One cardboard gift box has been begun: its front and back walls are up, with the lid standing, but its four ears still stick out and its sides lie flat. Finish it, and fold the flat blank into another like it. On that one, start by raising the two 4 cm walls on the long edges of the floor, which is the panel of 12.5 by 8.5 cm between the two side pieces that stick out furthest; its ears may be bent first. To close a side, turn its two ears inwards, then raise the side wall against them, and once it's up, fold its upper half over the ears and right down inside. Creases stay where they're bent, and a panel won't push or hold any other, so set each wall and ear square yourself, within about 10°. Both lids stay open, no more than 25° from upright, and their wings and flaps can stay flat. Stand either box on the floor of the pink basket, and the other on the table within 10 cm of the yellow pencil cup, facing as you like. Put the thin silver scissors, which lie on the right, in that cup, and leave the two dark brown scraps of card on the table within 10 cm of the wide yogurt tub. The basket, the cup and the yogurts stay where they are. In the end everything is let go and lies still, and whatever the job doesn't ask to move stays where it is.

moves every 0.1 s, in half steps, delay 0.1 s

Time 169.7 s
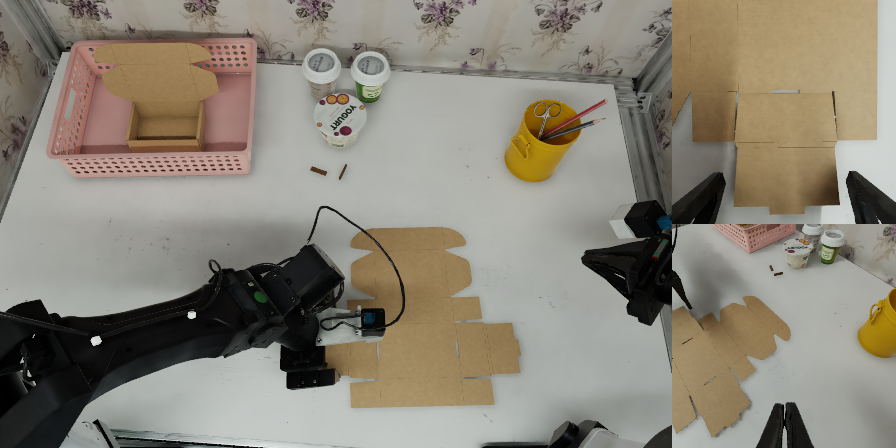C564 R582668321438557553565501576000 L499704299544590498500498400086

L498510504501498510491
L500506504501498506491
L500504502500498504491
L500502502500500502491
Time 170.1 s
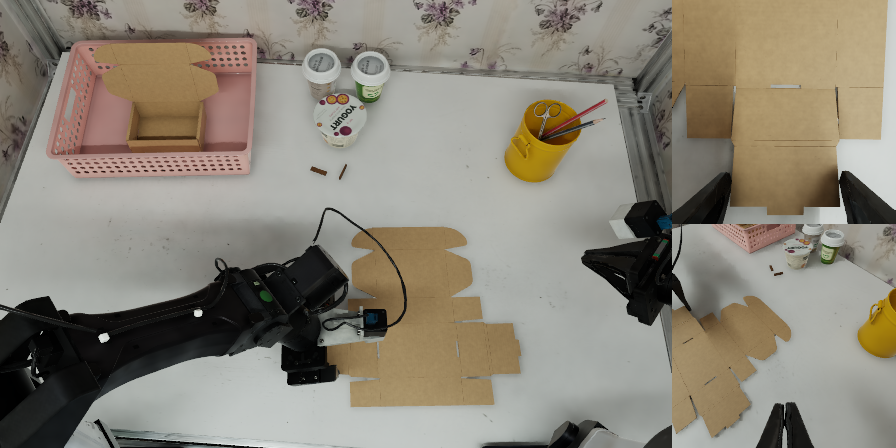C564 R582668321438557553565501576000 L499706300540591498501498400077

L500502502500500502495
L500500500500500500495
L500500500500500500495
L500500500500500500506
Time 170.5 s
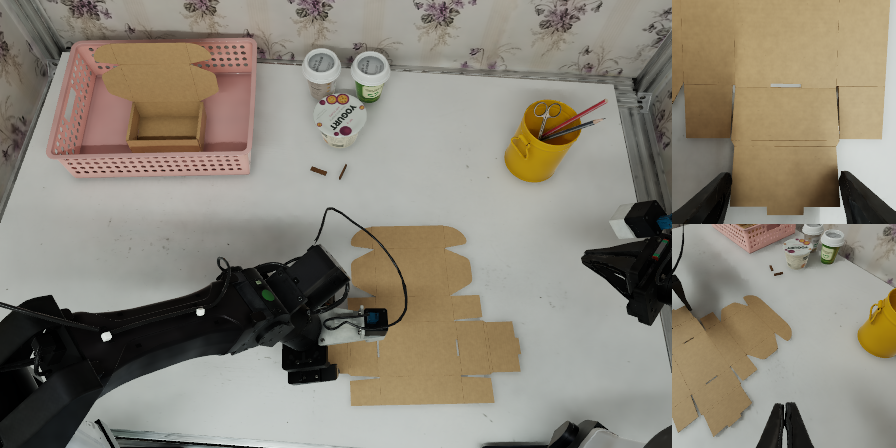C564 R582668321438557553565501576000 L499706300540592498501498400076

hold
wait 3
L500504498501500490500
L500506496502502480500
L499510492501502472500
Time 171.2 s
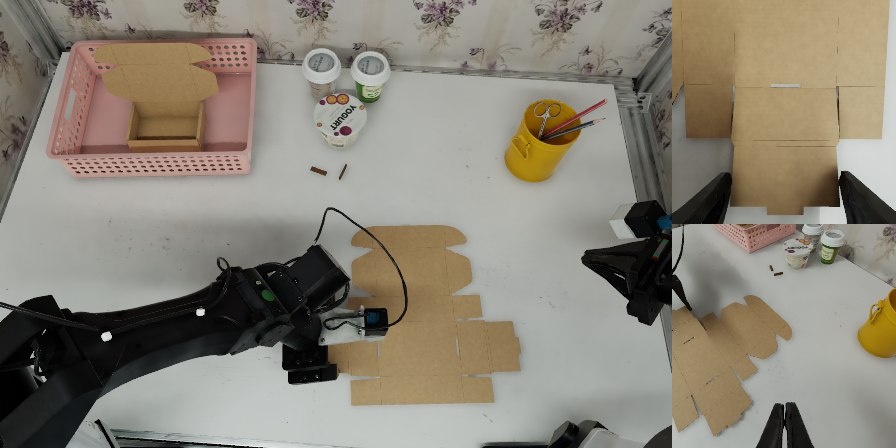C564 R582668321438557553565501576000 L499707300540592499501498400076

L503504490500504466500
L513488492492504469500
L517484488481504476500
L518478486466506484500
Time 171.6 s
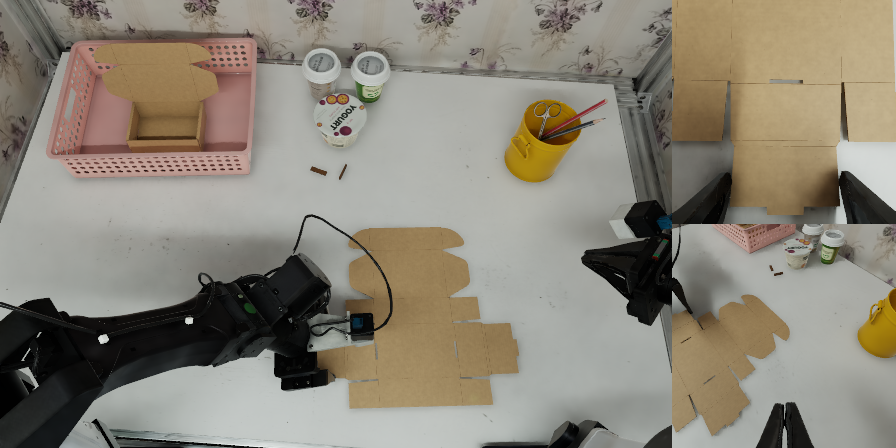C564 R582668321438557553565501576000 L498709299549587498502496400076

L520476483454506487500
L517474488440506489500
L508474485429506493500
L500474484421506494500
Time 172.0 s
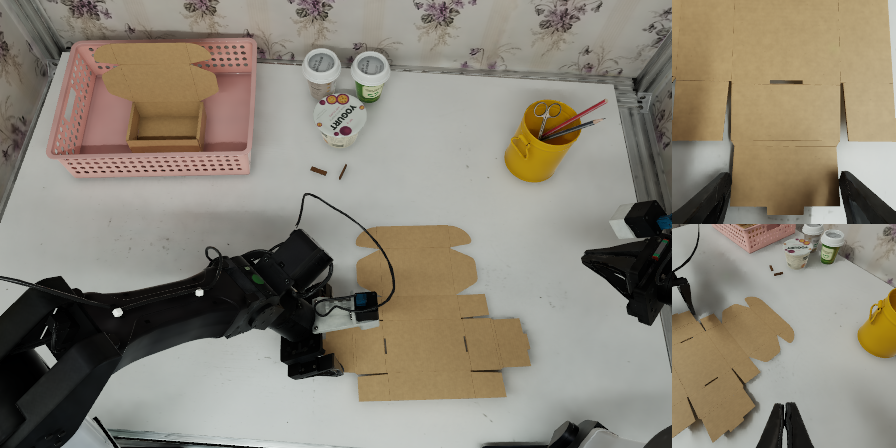C564 R582668321438557553565501576000 L501706301553583482502477403076

L496472482417506494500
L492472481415506494500
L488470481413506495500
L488470481413504495500
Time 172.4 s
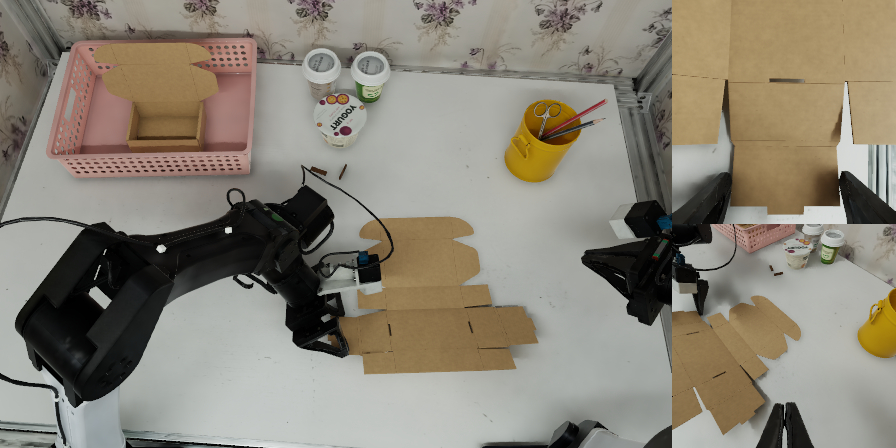C564 R582668321438557553565501576000 L503704306554569452501442419076

L485468480415504496500
L483472480421502498500
L483476480429502499500
L483480474448502500500
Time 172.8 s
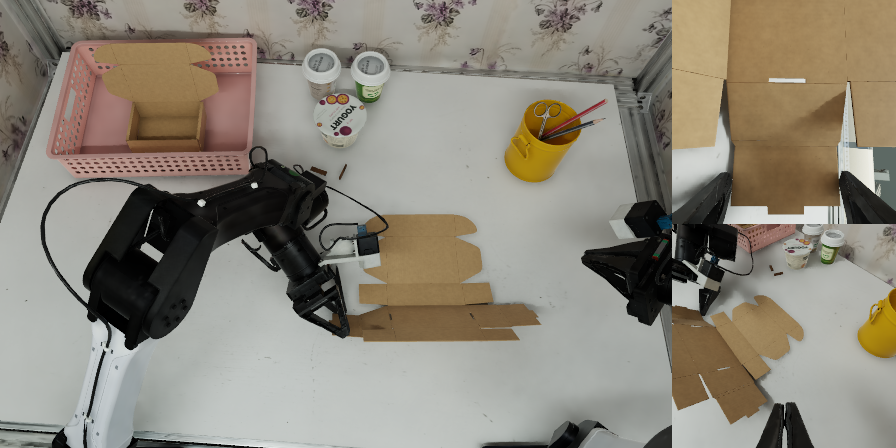C564 R582668321438557553565501576000 L503702308555550433499420439076

L484482472462500503500
L484486472474500503500
L489486479480500502500
L492488483484498502500
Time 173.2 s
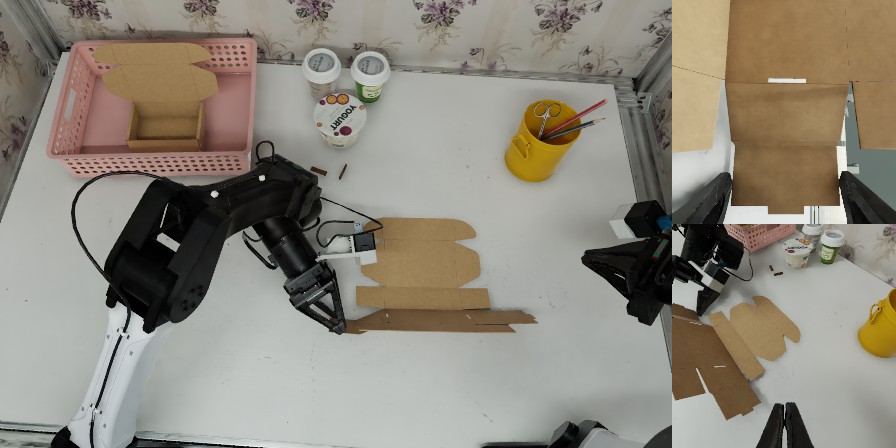C564 R582668321438557553565501576000 L502701307554541427499413450076

L494490485486498502500
L497490488488498501500
L497492490490498499500
L499496492492498499500
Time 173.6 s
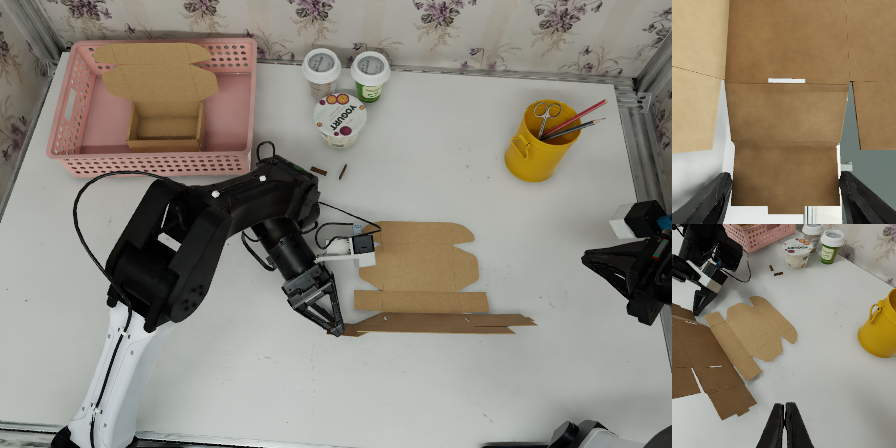C564 R582668321438557553565501576000 L501700306554539425499411454076

L500498496
hold
hold
hold
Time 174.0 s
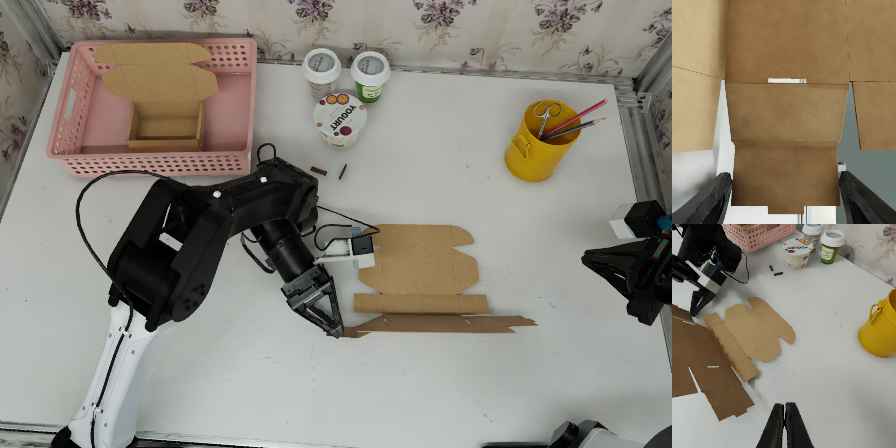C564 R582668321438557553565501576000 L501700305554536424499410457076

hold
L496500498520500500500
L490496497536500500500
L481492510561500501500
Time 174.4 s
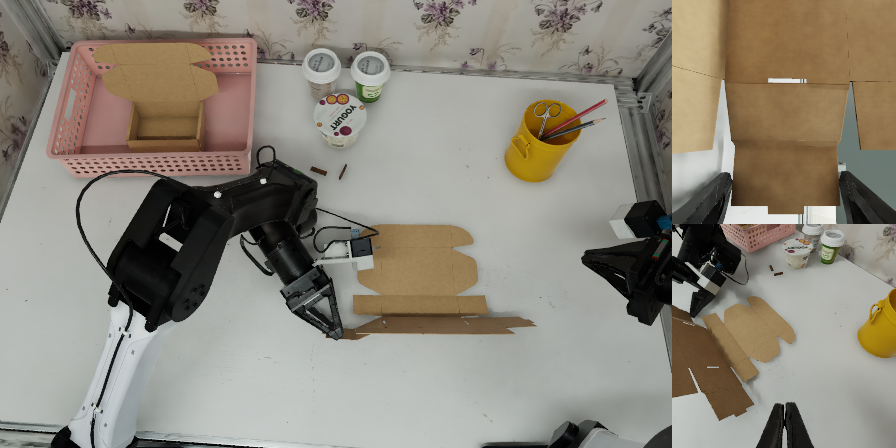C564 R582668321438557553565501576000 L500701303555536425500410457076

L478484535584502498500
L475492561600502496500
L467506579604500497500
L462522597609498499500
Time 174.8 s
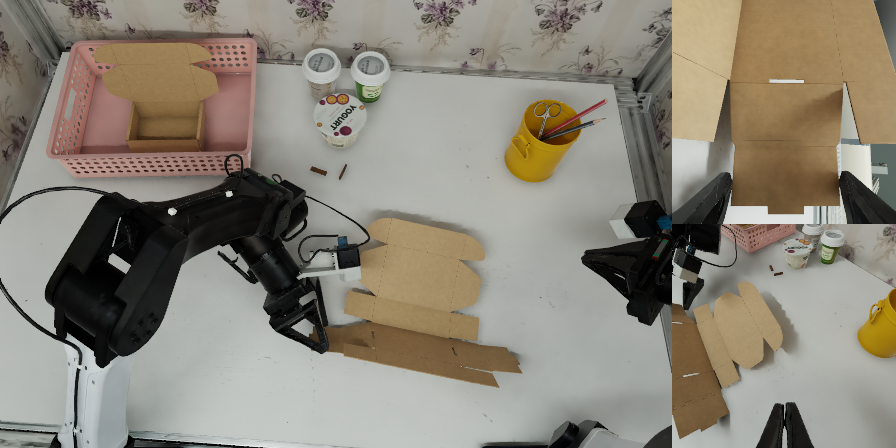C564 R582668321438557553565501576000 L495699302554557438498427432076

L456530616611496501500
L454528633615496500500
L457522644617498498500
L462500648616500496500
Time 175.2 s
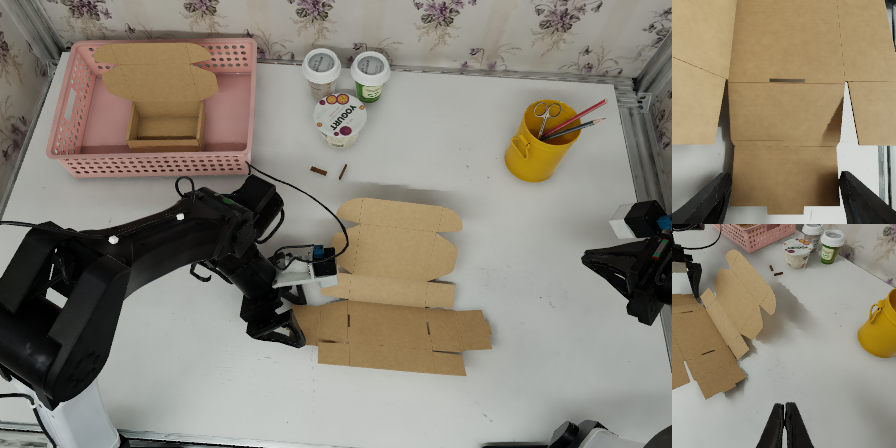C564 R582668321438557553565501576000 L485706311553579470498466406076

L464480649614500496500
L473458638612500496500
L477444628612498494500
L487440604608498495500
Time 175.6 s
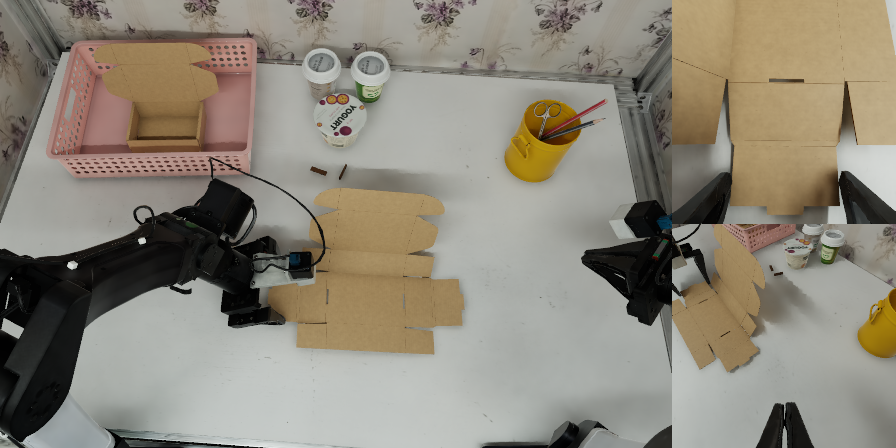C564 R582668321438557553565501576000 L479708321554584499496501400076

L493438592608496495500
L501434576608496493500
L502432568610492495500
L501438560606490497500
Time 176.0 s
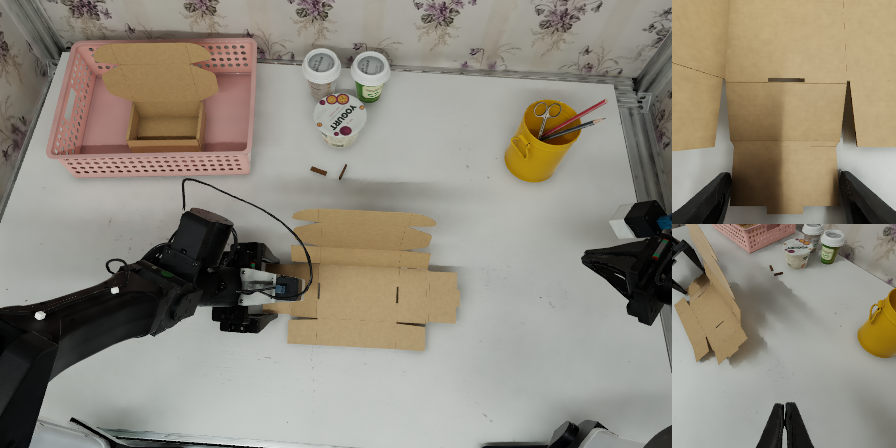C564 R582668321438557553565501576000 L477706324558575531493543410076

L498446553600486498500
L495456545586484498500
L490464535574482499500
L486470532558482499500
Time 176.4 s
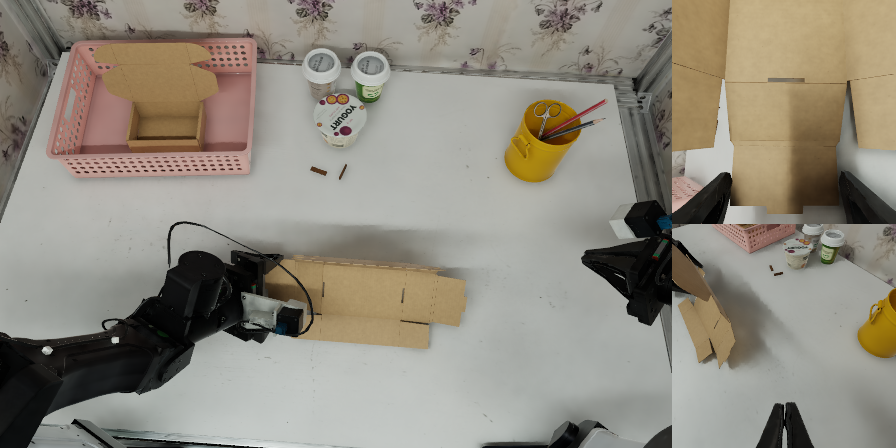C564 R582668321438557553565501576000 L479703325562555556493575434076

L483478524546480500500
L481480525532482500500
L481482525522482501500
L481484523514482500500
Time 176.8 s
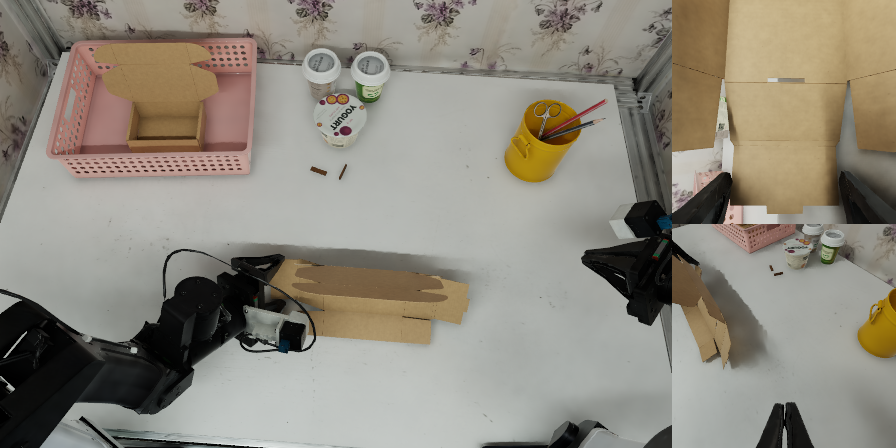C564 R582668321438557553565501576000 L479702325562546564494584445076

L480488521510484501500
L480488521510484501500
L482488518508484501500
L486488516508486501500
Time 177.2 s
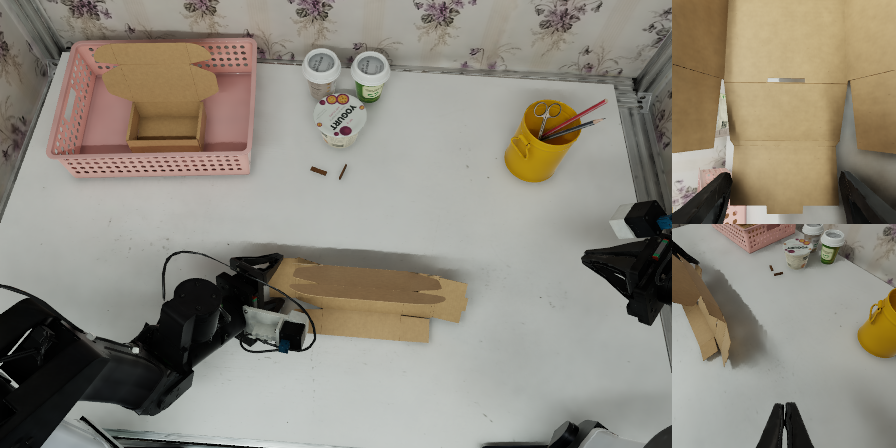C564 R582668321438557553565501576000 L479702326560545566495585447076

L488490516506488499500
L491490511506492499500
L497490508504496498500
L502490504
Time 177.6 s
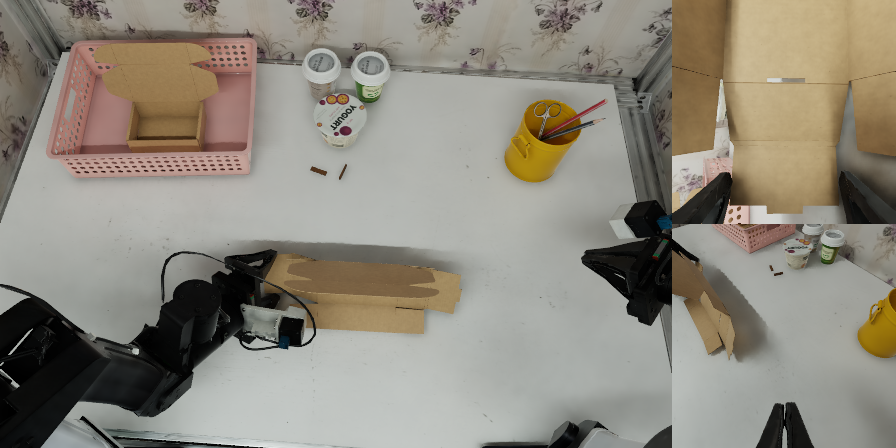C564 R582668321438557553565501576000 L477701327556544570496586449076

L504492502
L506492499
L506492501
L506492501
L506492499
L506492501
L506492501
L506492501
L506492501
L506492501
L504492502
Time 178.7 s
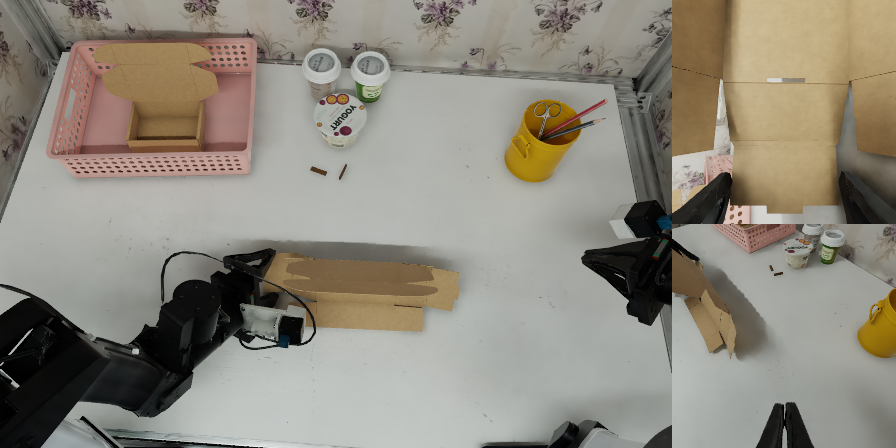C564 R582668321438557553565501576000 L476701328555544571497586449076

L504494502
L502494502
L502496502
hold
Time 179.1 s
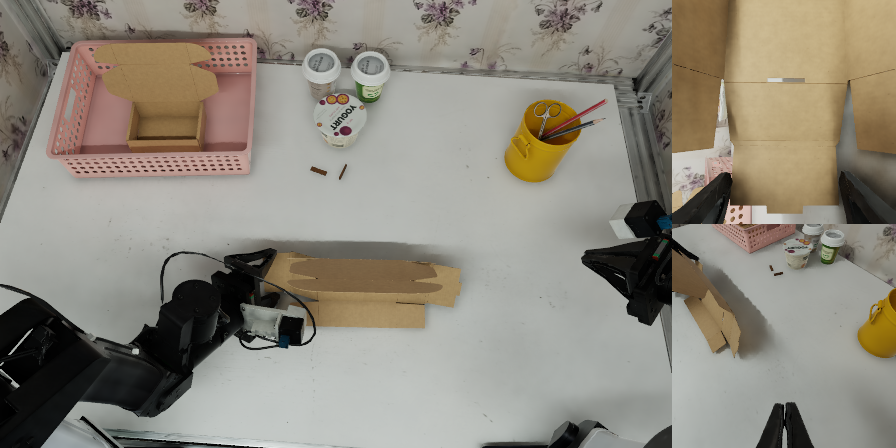C564 R582668321438557553565501576000 L477701328556544570497586449076

hold
hold
R468504506500490500500 L494496503482500500500
R439508509500478500500 L489494505464500500500
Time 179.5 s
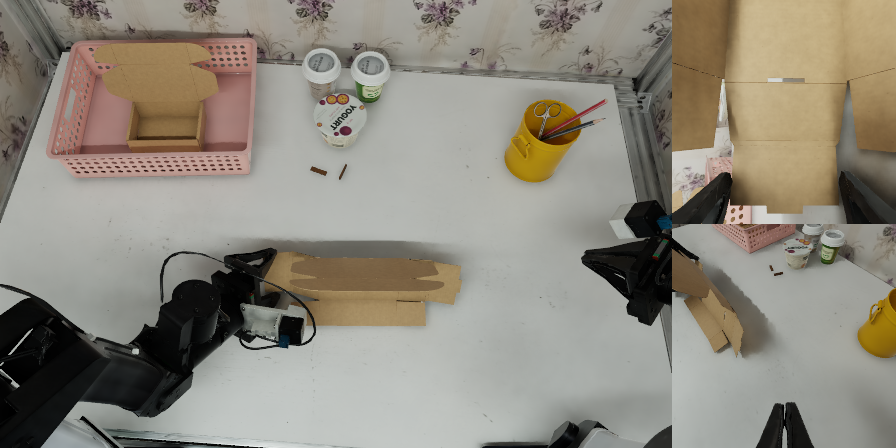C564 R582668321438557553565501576000 L477701328556544570497586449076

R393514517500460500500 L480496502442500501500
R368518522500450500500 L475514491422502503500
R356522528500446500500 L469552461402504508500
R357526532500446502500 L464576436390508509500
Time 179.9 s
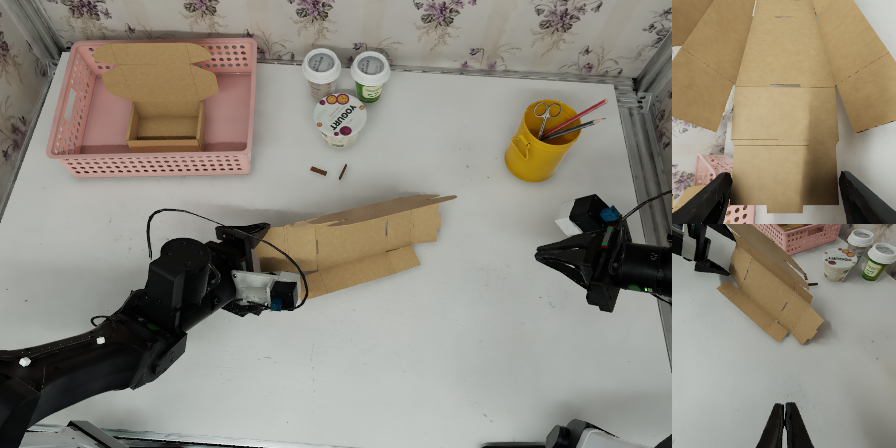C564 R564669323427558536544500590000 L475693334557552563503576435076

R359528535498448502500 L466584416386510510500
R360522541502448502500 L467584407384510508500
R379510545506456501500 L472580403390508505500
R396506541508464501500 L472568401400508504500
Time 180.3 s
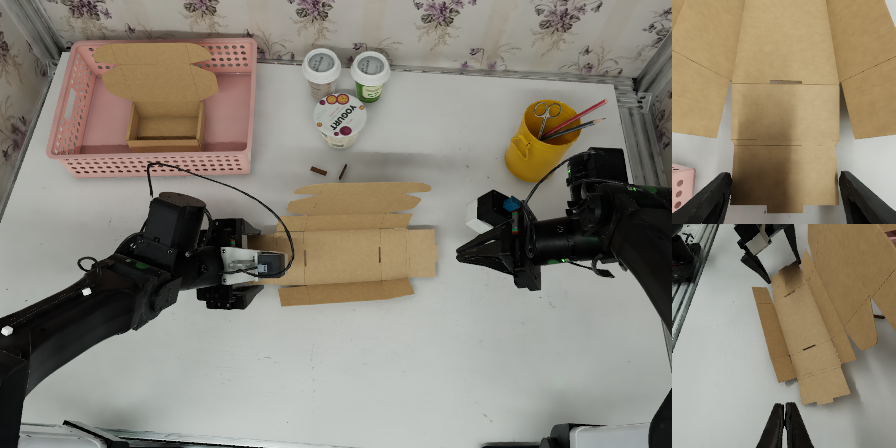C564 R539675325419558507512505599000 L470700332556576533501539408076

R439502530506480501500 L479556408422508502500
R470500520506492501500 L484544419441508499500
R494496513 L492528436462510499500
R497496510 L496514454476508499500
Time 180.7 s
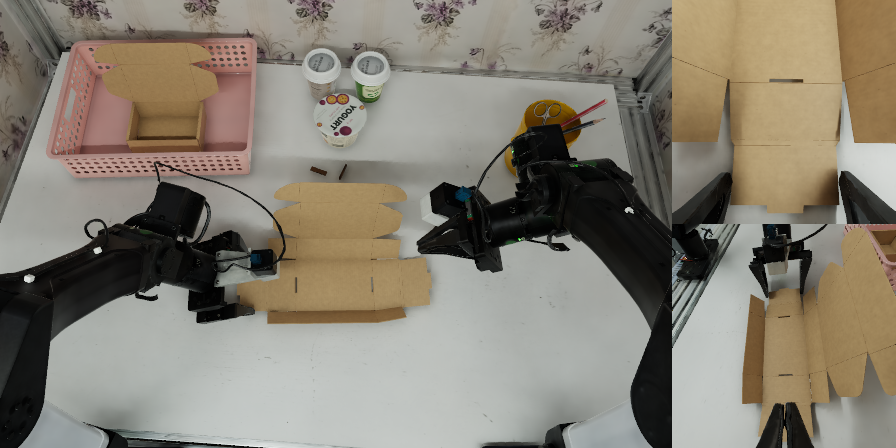C564 R529676328418558498499503600000 L467709323555583505502505400076

R499496510 L500504468484508498500
R497496510 L499502474488508499500
R497496508 L499502476488506499500
R499498508 L499502476488506499500
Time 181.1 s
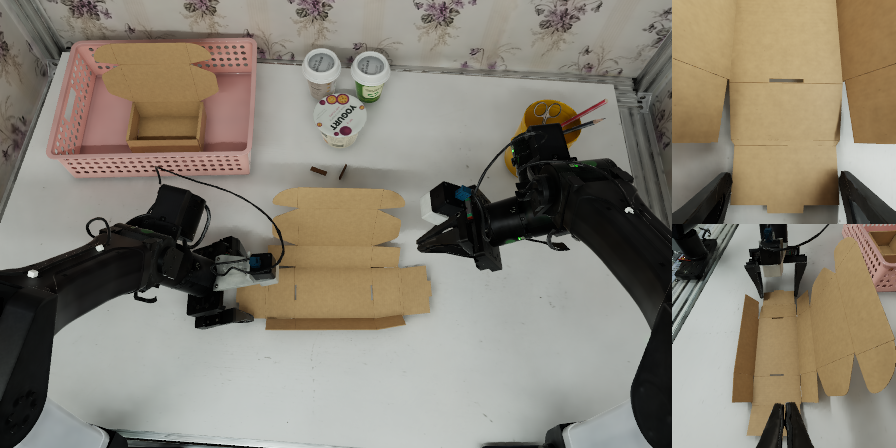C564 R529676329418558499500502600000 L467709322555583503501503400076

R499498506 L499502478490506499500
L498502484492504499500
L499502490
L500502496
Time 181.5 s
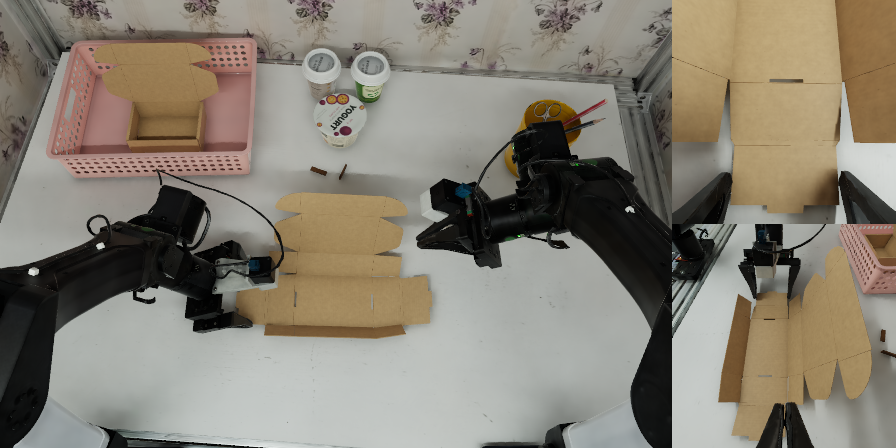C564 R529675330418558500500501600000 L466709320556583498498499400076

hold
hold
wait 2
R469500514
R437500528
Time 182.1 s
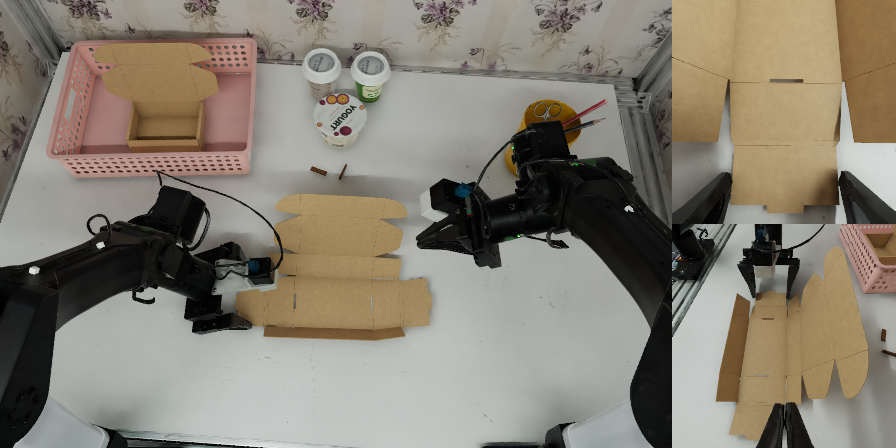C564 R529675330418558500500501600000 L466709319556583497498498400076

R417502544
R416502555500504500500
R440506574502508498500
R460510585504508498500
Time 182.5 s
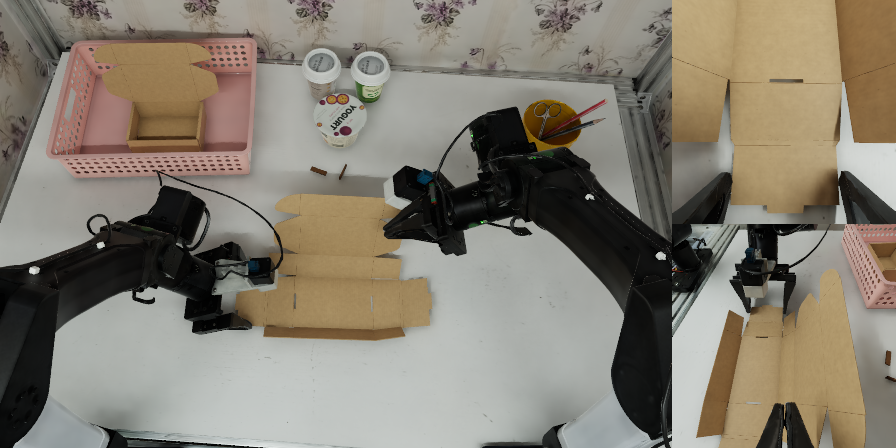C564 R517676335417556496498503600000 L466709319556583497498498400076

R481524591503508496500
R493536590503504496500
R502550582503504496500
R505560576
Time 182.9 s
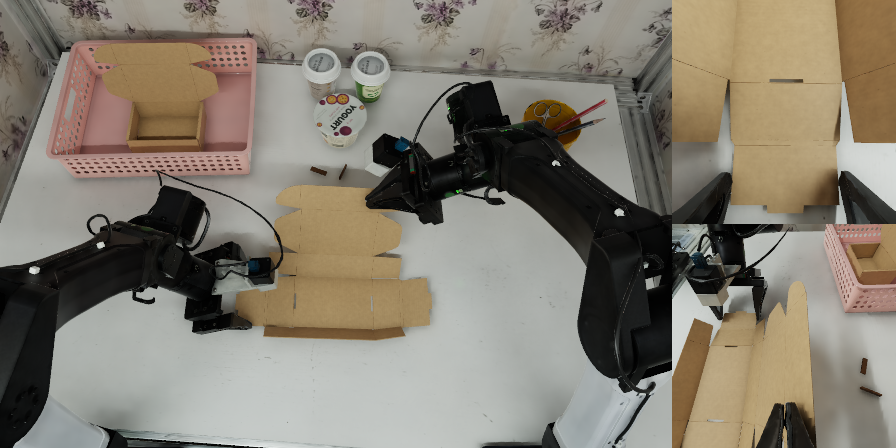C564 R512680350417556498500504600000 L466709319556583497498498400076

R508544549
R505524528506500497500
R499494456508498485500
R496478398509498473500
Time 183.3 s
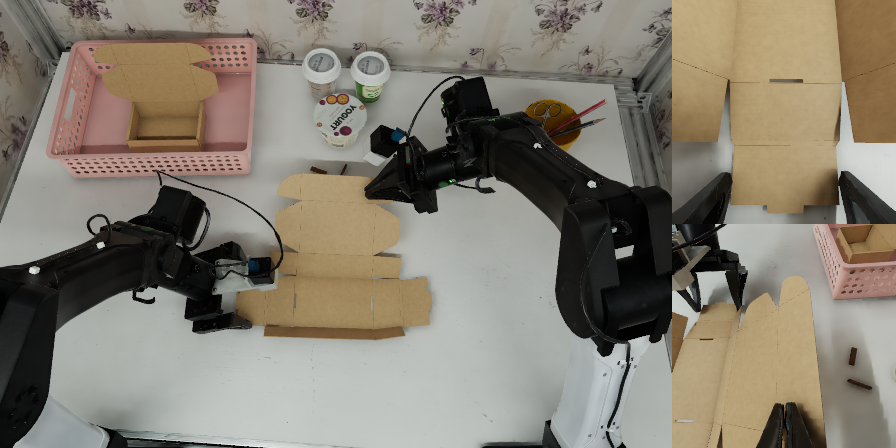C564 R513686355418557498502506600000 L466709319556583497498498400076

R485510359507498475500
R470536355510500483500
R461580382509504491500
R458606406507508493500
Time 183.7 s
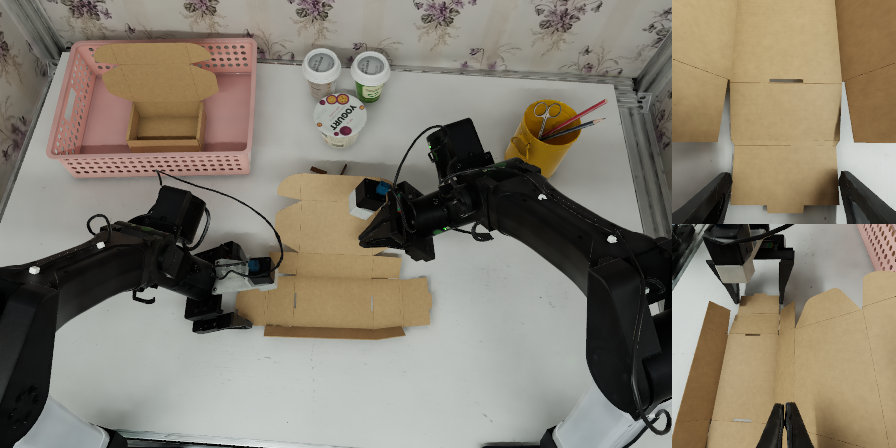C564 R509691328424565493498508600000 L466709319556583497498498400076

R453594447514508498500
R451574476520508502500
R463552509521510506500
R476550519517510504500
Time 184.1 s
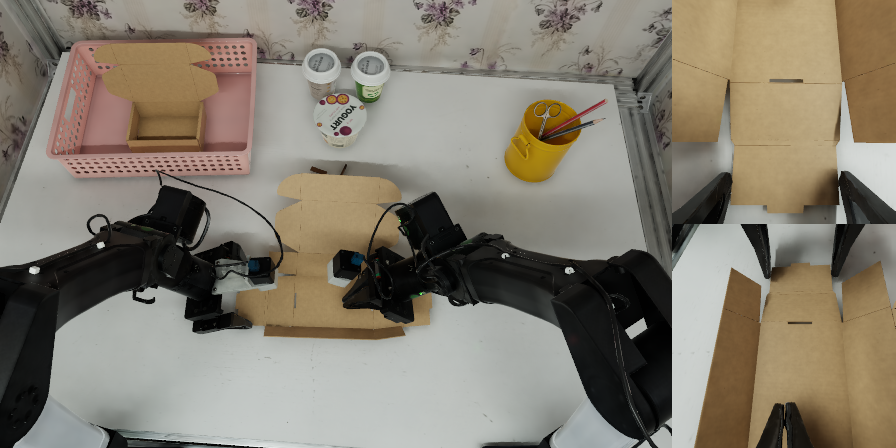C564 R502706317426566493497507600000 L466709319556583497498498400076

R491532521514508502500
R496516519512506501500
R501510510510504499500
R502508504508504497500
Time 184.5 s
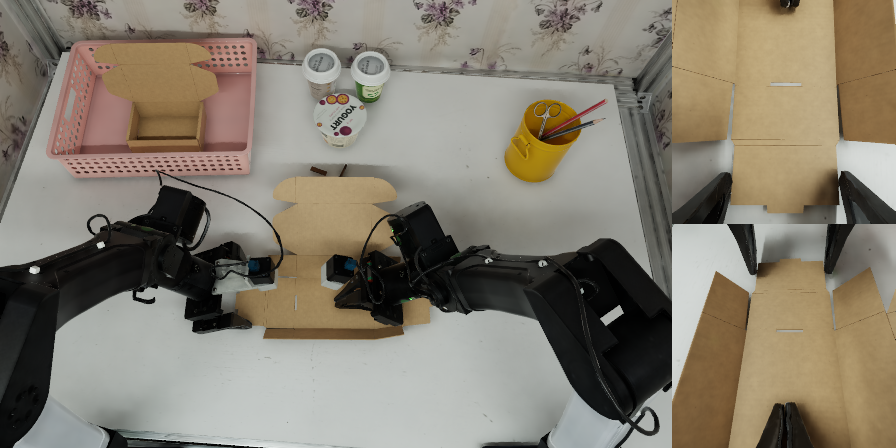C564 R501709319424565498500504600000 L466709319555583497498498400076

R504510502505504495500
R504512500503502496500
R504508498
R504508498
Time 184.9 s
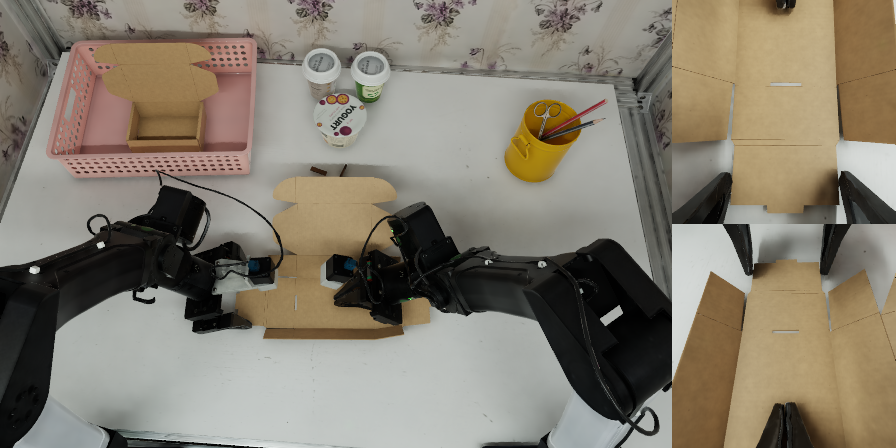C564 R500709320424565499501502600000 L466709319555583497498498400076

R504508498
R504508498
R506508497
R506508497
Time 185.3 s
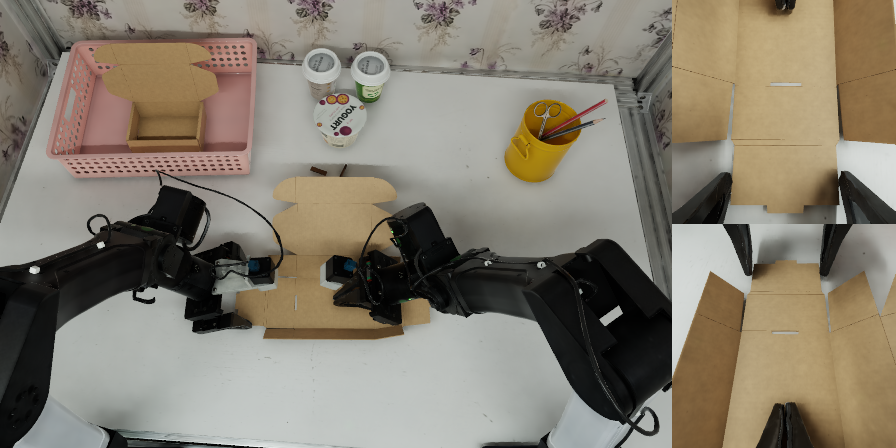C564 R500709320424565500501501600000 L466709319555583497498498400076

R505508495
R505506495
R503506496
R516490496499502508500
R528474495498502520500
R564466494498500520500
R590458497496500515500
R613458498499496512500
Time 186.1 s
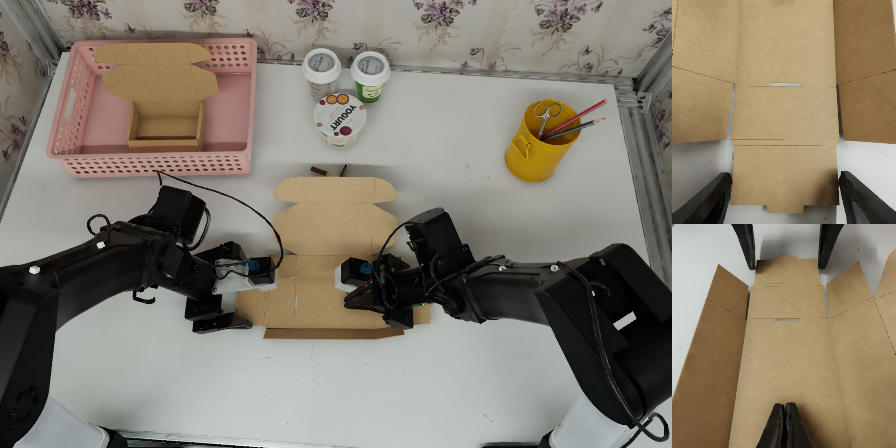C564 R507709319422562502504502600000 L466709319556583497498498400076

R622460491501490512500
R602460526502486514500
R576458565502484514500
R545474591506484515500
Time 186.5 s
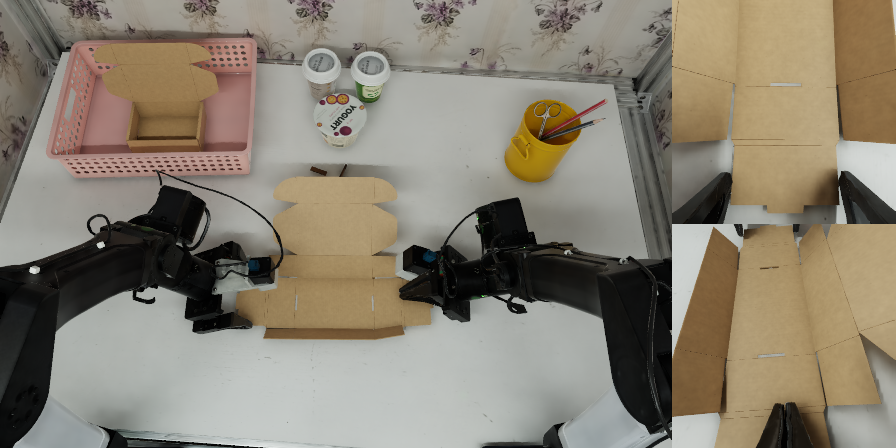C564 R528707324423563504508504600000 L467709319556583497498498400076

R533500585504484516500
R517506536498488514500
R503494510498490514500
R494476501502494514500
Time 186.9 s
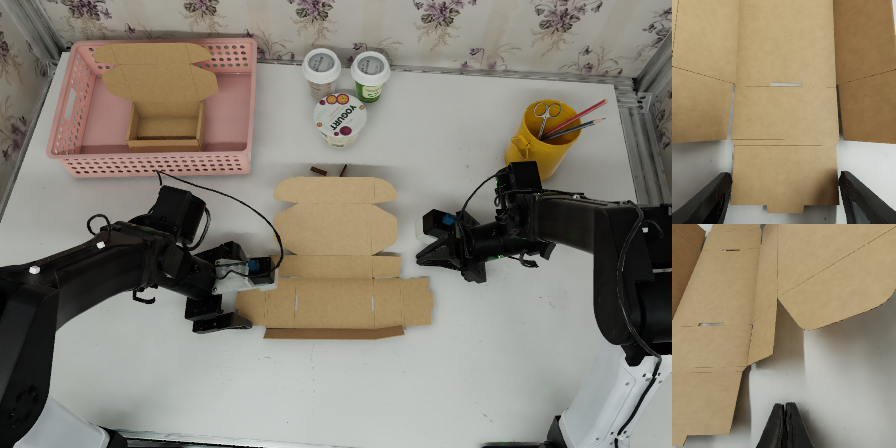C564 R534710337422562501503502600000 L467709319556583497498498400076

R492476503501496512500
R493476507501498512500
R493476509501500512500
R493478511503500512500
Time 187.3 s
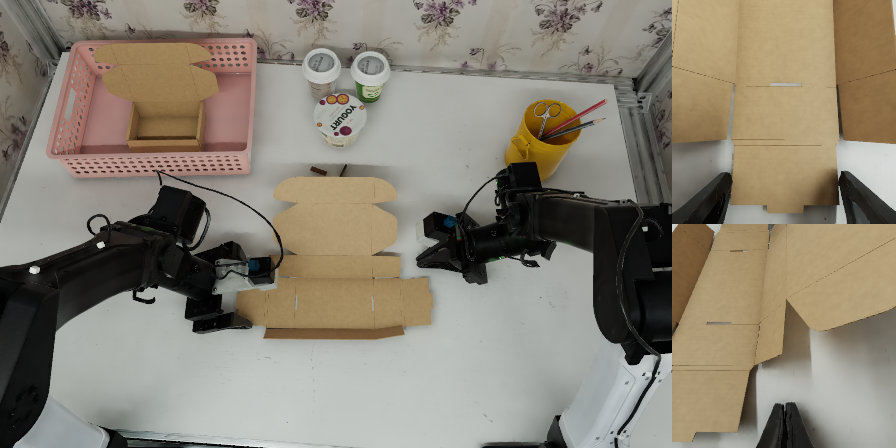C564 R534709336421561500501502600000 L467709319556583497498498400076

R495482509503500510500
R497488504501500508500
R498492502
hold
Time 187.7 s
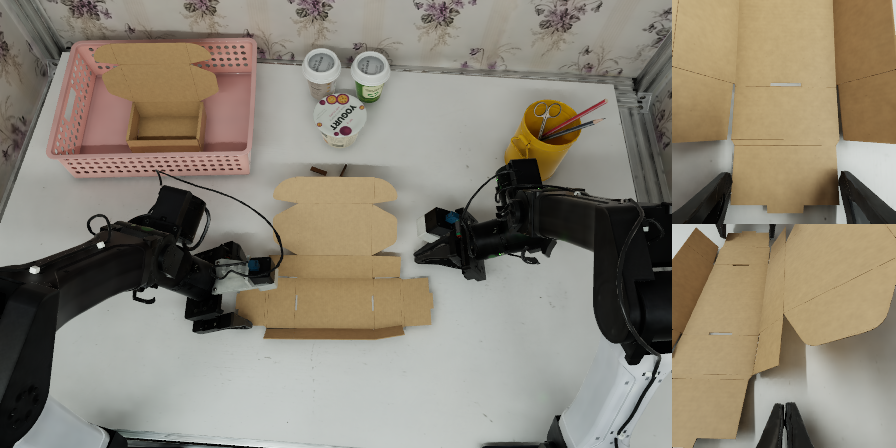C564 R533707337418558500500501600000 L467709319556583497498498400076

hold
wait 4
R496508502
R491516505
R470514506
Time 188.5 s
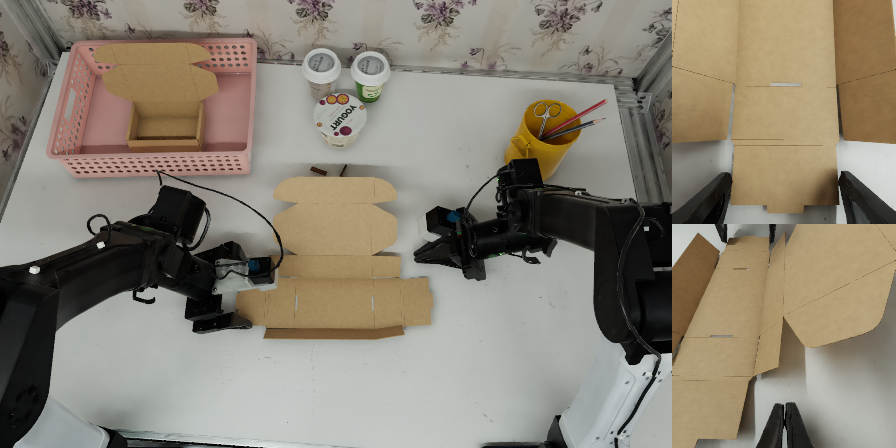C564 R533707337418557499501502600000 L467709319556583497498498400076

R454510506
R448502502
R455500495
R474488481
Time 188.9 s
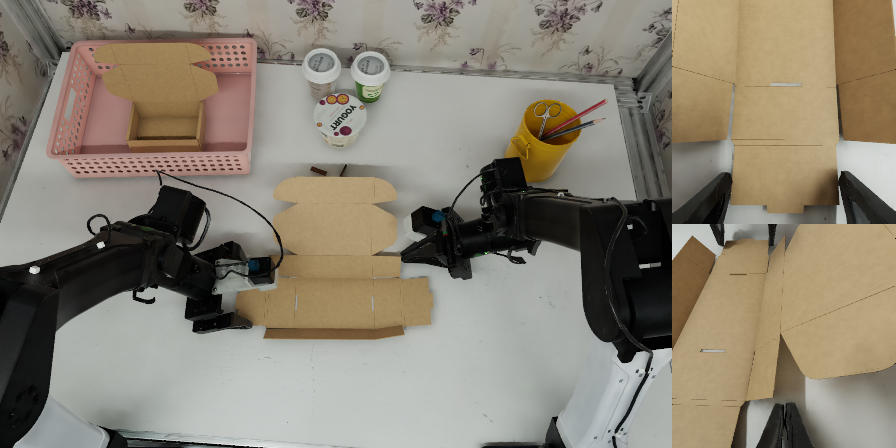C564 R527708337417556498499502600000 L467709319556583497498498400076

R486474467502506496500
R477468457504504498500
R464466454506502497500
R454478467506502497500
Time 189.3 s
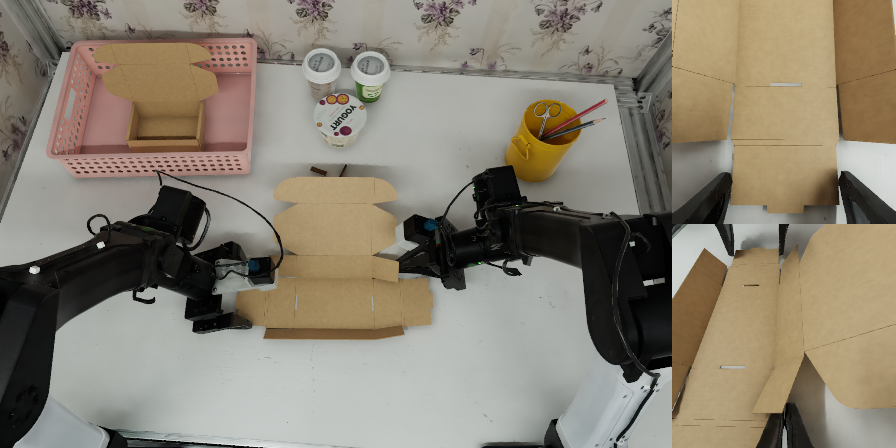C564 R524705332417556498500504600000 L466709319556583497498498400076

R451484480503504496500
R465488494505506495500
R478488503506506497500
R493490507508508497500
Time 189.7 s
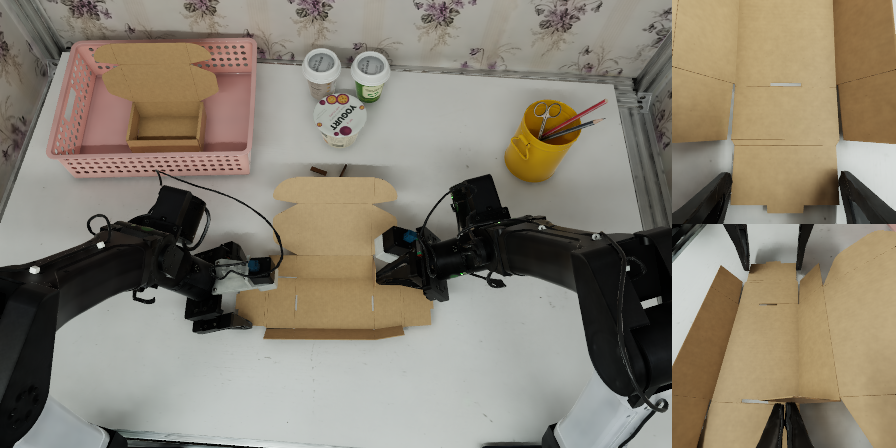C564 R516703327418556496499505600000 L466709319556583497498498400076

R497492506508506497500
R519492506508504497500
R541494505508502497500
R575496469508502497500
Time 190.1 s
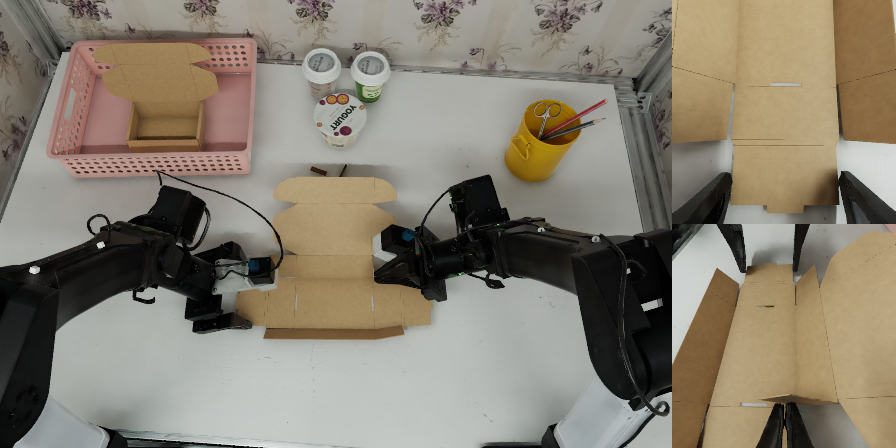C564 R517704327418557497500505600000 L466709319556583497498498400076

R598498432508500499500
R577500390506496499500
R547502371506492501500
R512518370506490501500
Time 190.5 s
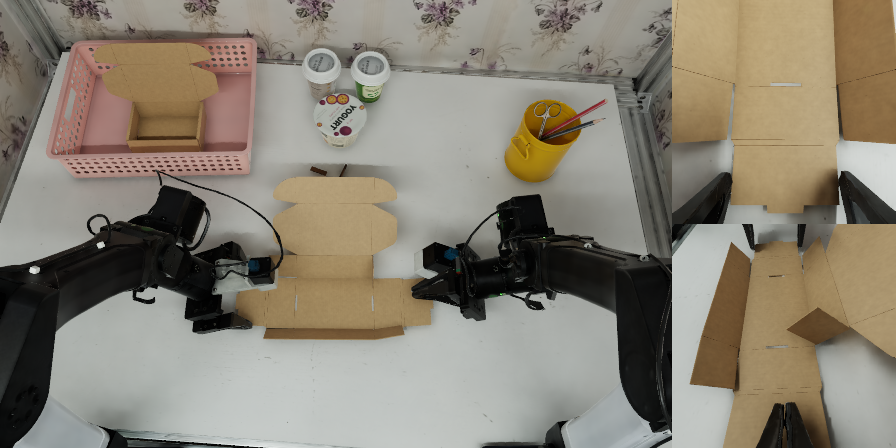C564 R532704316419558501504504600000 L466709319556583497498498400076

R497532379506494501500
R475526426506496501500
R452512474510498501500
R449494514512502503500
